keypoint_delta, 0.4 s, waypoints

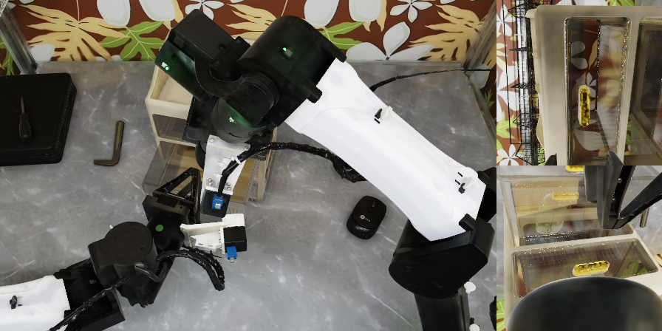R -36 474 383, -21 86 45, -96 -28 9, 63. L -85 561 363, 33 5 94, 0 100 -5, 29. Camera 779, 0 82 57, 100 0 0

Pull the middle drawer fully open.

R500500500495499500505501500 L491527452471502507473511509
